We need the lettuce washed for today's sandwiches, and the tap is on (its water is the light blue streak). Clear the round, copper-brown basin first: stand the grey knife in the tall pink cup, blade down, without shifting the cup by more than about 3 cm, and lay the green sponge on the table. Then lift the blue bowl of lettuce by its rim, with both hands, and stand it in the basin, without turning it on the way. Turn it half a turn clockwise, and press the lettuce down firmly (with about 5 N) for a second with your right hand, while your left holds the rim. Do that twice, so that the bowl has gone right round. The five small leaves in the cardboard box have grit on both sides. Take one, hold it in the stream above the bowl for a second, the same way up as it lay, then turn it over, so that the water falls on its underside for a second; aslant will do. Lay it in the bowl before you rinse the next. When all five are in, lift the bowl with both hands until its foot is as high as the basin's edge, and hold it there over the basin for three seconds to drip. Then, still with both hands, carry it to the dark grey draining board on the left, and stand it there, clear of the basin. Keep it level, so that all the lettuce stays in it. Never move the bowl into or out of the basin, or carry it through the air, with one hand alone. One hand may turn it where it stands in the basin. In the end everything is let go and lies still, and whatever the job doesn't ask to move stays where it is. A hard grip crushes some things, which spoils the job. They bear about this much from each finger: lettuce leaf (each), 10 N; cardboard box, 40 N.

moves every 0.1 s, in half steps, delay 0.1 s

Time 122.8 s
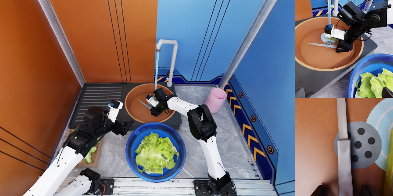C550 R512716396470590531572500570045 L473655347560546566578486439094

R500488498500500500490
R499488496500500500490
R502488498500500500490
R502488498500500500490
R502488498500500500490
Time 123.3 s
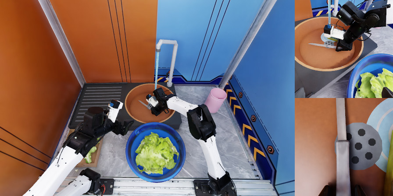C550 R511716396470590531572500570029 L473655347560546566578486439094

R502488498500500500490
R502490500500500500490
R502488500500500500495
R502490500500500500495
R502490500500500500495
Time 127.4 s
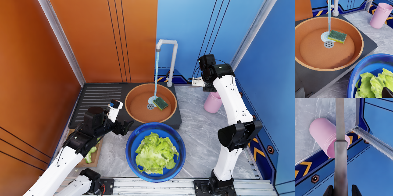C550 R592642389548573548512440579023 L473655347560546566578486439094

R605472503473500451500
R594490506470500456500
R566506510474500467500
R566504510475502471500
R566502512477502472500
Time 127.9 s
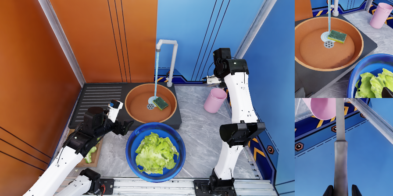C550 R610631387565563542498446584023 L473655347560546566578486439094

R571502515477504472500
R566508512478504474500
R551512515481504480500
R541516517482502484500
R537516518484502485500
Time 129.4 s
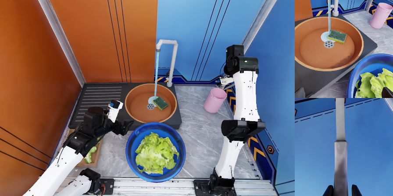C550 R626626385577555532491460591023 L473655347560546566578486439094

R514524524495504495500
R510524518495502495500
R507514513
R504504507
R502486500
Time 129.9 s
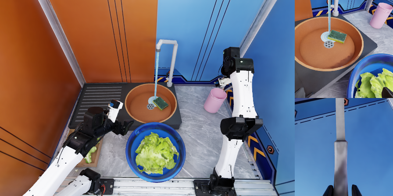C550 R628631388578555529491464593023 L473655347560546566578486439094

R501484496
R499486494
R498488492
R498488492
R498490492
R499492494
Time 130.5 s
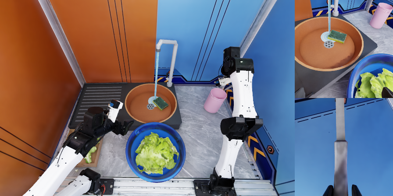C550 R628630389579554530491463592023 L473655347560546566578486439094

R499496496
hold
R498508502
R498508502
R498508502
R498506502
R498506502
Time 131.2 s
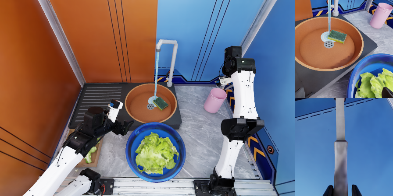C550 R628628388579554530491462592023 L473655347560546566578486439094

R498504502
R498504502
R498504502
R495532513494500499500
R489558525487500497500
R491558523489500496500
R488556527492500494500
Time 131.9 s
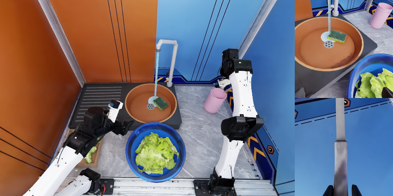C550 R628635389579556527491468594023 L473655347560546566578486439094

R485556532494500493500
R486542528496500493500
R486546530496500493500
R489564533492502492500
R489570531490502492500
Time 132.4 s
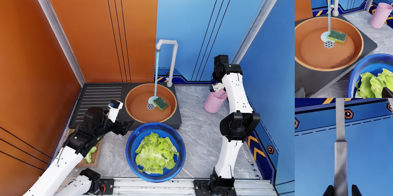C550 R626645393580555524489474596023 L473655347560546566578486439094

R488582536486502493500
R486590538486502493500
R489576531488502492500
R488578529486502493500
R488576529486502493500
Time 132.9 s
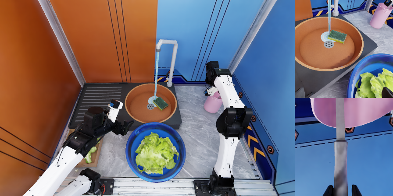C550 R624658399582554520488482598023 L473655347560546566578486439094

R488574527486502493500
R488570527486502493500
R487558525490502492500
R489548523492502492500
R493532514494500493500
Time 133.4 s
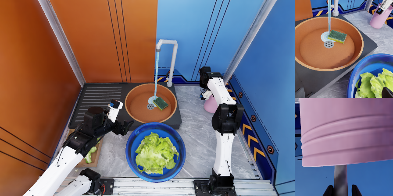C550 R622671403583553516487490599023 L473655347560546566578486439094

R495520507495500495500
R497510503497502495540
R498512500495502495540
R498512500495500497524
R496514501
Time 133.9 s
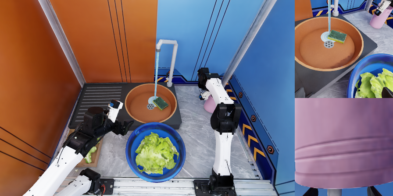C550 R621673404584552516488490599061 L473655347560546566578486439094

R496516501
R496514501
R498510500
R485476495504500499500
R470444492513502501500
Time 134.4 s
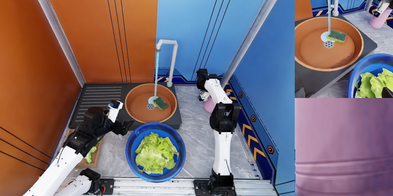C550 R621675405584552515487493599062 L473655347560546566578486439094

R453416490519502502500
R444406486523502503500
R435444484524502515500
R431488483522502526500
R426524488525504537506
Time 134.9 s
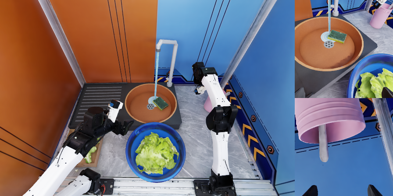C550 R610661405583551523487478597062 L473655347560546566578486439094

R423532493529504547506
R419526494535506554505
R418514498539508557500
R415506503542512560500
R411508506542512560500
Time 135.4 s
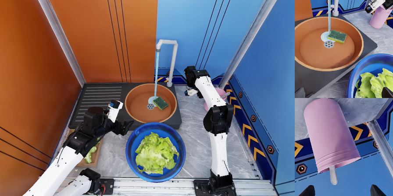C550 R596671404571565527496465594068 L473655347560546566578486439094

R407516507538514561506
R407518505535514564506
R404514509533516564506
R404512509531518567500
R404508509529520567505
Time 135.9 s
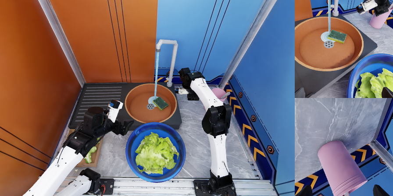C550 R580679405552579533516453587076 L473655347560546566578486439094

R401512508525520566500
R399510508523520567500
R397510509521522567500
R397512509517522568505
R395510509513524569505
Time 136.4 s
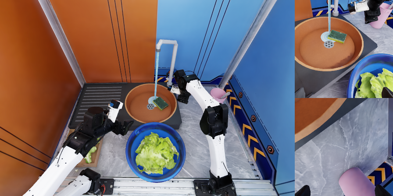C550 R564687406530589536542454578080 L473655347560546566578486439094

R396512511511524569506
R394518512507524568500
R394528512501522567505
R400530510498522562500
R418530508497516552500
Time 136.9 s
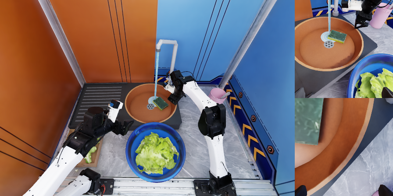C550 R548691407505593537566469568089 L473655347560546566578486439094

R426524508496514544500
R434516509497512540500
R439514510496510538500
R445508512500508535500
R450498513501506531500
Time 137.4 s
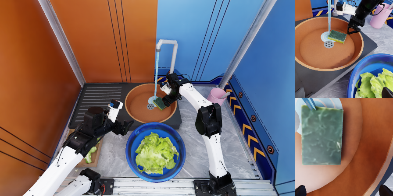C550 R539698407492594533577485562090 L473655347560546566578486439094

R460490513504504526500
R461494511503502522500
R461494511503502522500
R461498511501502522500
R461500511501502522500
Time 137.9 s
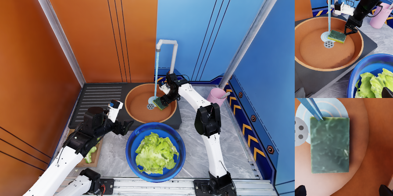C550 R535698407486593533580492559090 L473655347560546566578486439094

R463498510501502522500
R468490511502500520500
R472486512504498518500
R476486512505498515500
R478488511505498513500
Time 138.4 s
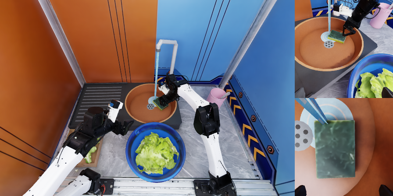C550 R533700407483593531582496557090 L473655347560546566578486439094

R479488509505498513500
R483490508505498511500
R489492505502498508500
R494494501
hold
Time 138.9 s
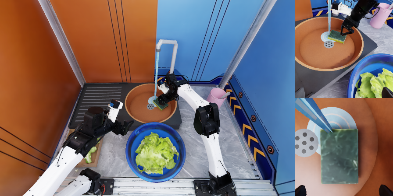C550 R530699409477592533581500558090 L473655347560546566578486439094

hold
hold
hold
hold
R492520510
R479544517
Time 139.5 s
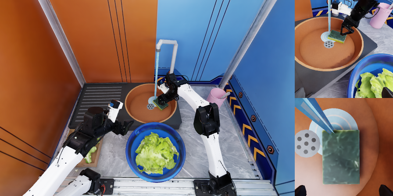C550 R530698409476591533581500558090 L473655347560546566578486439094

R472564523
R472572521
R479556517
R486538520
R490524521506502499500
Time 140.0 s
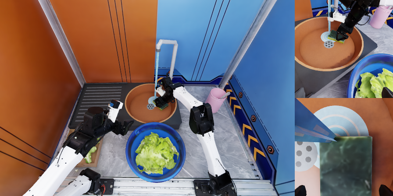C550 R525709411476592530581502559090 L473655347560546566578486439094

R492522520506502499500
R495520513
R494522512
R494522512
R494524512
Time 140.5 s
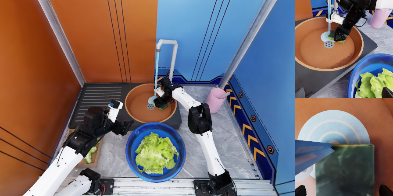C550 R524712414476592532581501558090 L473655347560546566578486439094

R494526510
R496526509
R496520509
R497514507
R499510506
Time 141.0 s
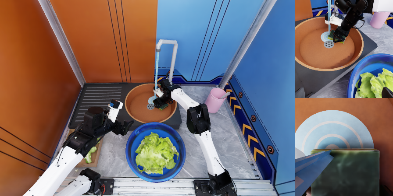C550 R523715415476592532581501558090 L473655347560546566578486439094

R499508504
R498508502
R501510504
R500508502
R500508502
R502506500
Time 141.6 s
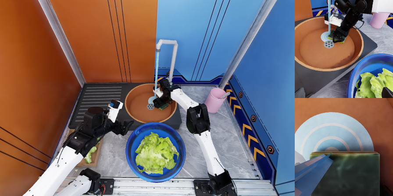C550 R523715415476592533581500558090 L473655347560546566578486439094

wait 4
R502504498
R502504498
R502504498
R502504498
hold
R502496500
R502490500
R502490500500500500495
R502490502500500500495
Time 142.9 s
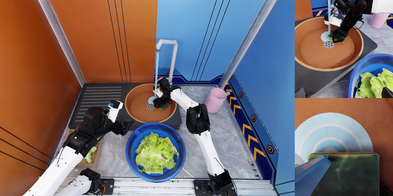C550 R523716415477591533581500558089 L473655347560546566578486439094

R502490502500500500490
R502490502500500500490
R502490502500500500490
R502490502500500500490
R502490502500500500490
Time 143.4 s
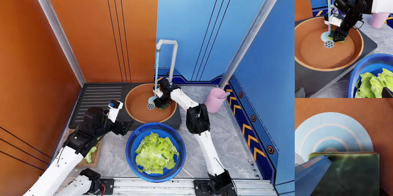C550 R523715415477592533581500558073 L473655347560546566578486439094

R500492502500500500490
R500496500500500500490
R500500500500500500490
R502500500500500500490
R502500500500500500490
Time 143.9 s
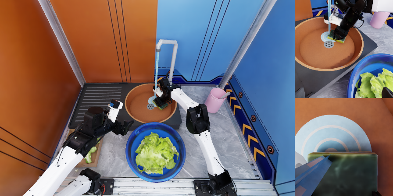C550 R523714416477591533581500558060 L473655347560546566578486439094

R500500500500500500495
R500500498500500498495
R500500498500500498495
R500500500500500500505
hold
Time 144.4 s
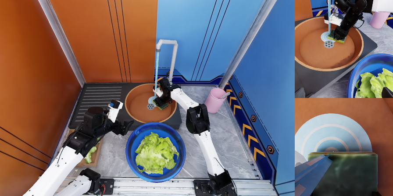C550 R523714415477592533581500558060 L473655347560546566578486439094

hold
R500478498 L499502496494496499500
R503456495 L500506490487494497500
R504428491502498502500 L498510484476488495495
R505404487506498501500 L499510478470484494495
R511396465509496504500 L499506476468482495493
R515384449516494507500 L495508477466480495495
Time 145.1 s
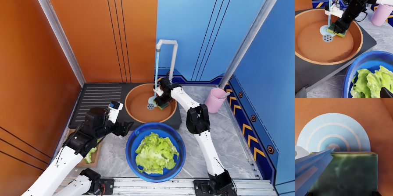C550 R524711414478593531581500558060 L473657344558551564580479444089

R519372440521492512500 L493514477464476496500
R504388472525494513500 L492514483473482498500
R507406478526494515500 L492514483473480500495
R515430466520496514500 L492514481473480500495
R531444438513496513500 L493512479469478501500
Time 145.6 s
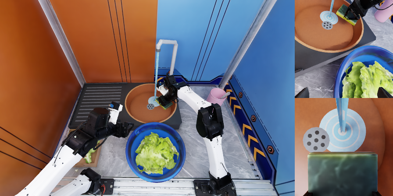C550 R528697403475590535580499560060 L473659340553561559584468456083

R522436462515496513500 L494508483477482499500
R526428468520498514500 L492510481476478501495
R527432465520498514500 L491514477474476502495
R540446440515498511500 L492514475470476505500
R527448457513498511500 L490510484478478503500
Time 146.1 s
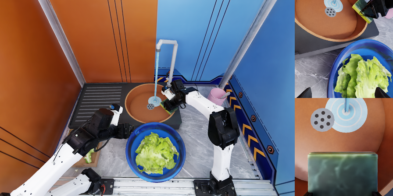C550 R535693391473589536580501559060 L474661336548569554588462470077

R528448461515498511500 L487512480477476505495
R531456456515498511500 L486514476477474507495
R545466435510500510500 L490516472473474508494
R533464454510500510500 L487512480479478507500
R532464458512500510500 L485516477480474511491
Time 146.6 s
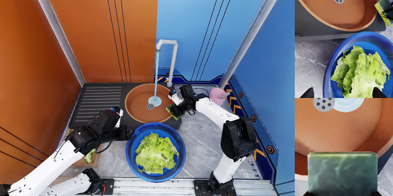C550 R544690379471588538582502558060 L474664331541577548591461485071

R533472454512498508500 L486516472480472513493
R546484432508500506500 L488518466479470515500
R534478451508498506500 L483514477484474512500
R533480454510498506500 L478518474485470516495
R536490449507498505500 L478520468488468519495
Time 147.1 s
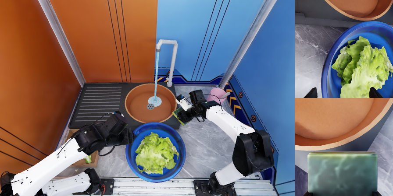C550 R552688369471587540583502556060 L475667325532584543594465499063

R548504430502500502500 L481522461486466522494
R534496449 L480518474490470519500
R532500450502498502500 L473518471499468521500
R535514445500496500500 L473520463505468523500
R548526430498498498500 L476526450508468527500
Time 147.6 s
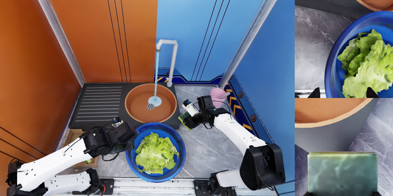C550 R560690360472587541584502554060 L476671318520589540596473513057

R533516445 L471522470507470523500
R528522453500494498500 L466522475517472521500
R527536455497490497500 L463524473525476519500
R537552445494490493500 L466532458532482522500
R531562454496488493500 L466530467535484519500
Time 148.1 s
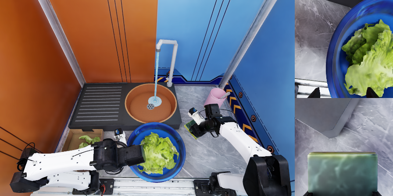C550 R569697350476590536585501553060 L477675307510588546596479518057

R522566468501486494500 L465522479538486512500
R510564490505488497500 L466508502531486509500
R502560502506492499500 L469500515523486509500
R498546511508494500500 L470494523516488509500
R499532513511496502500 L471496519515492511500
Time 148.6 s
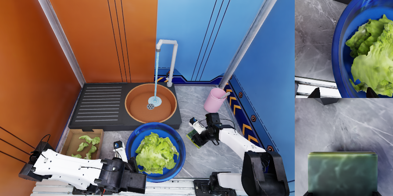C550 R573711343478593529582502557060 L477679300508582556596478518056

R498514511511496502500 L471496517513494513500
R498504509509498502500 L471498517512496516500
R497500505507498503529 L474498514509498514500
R498502500505498503529 L479500509507500511500
R498502498504498501518 L487500505504500507500
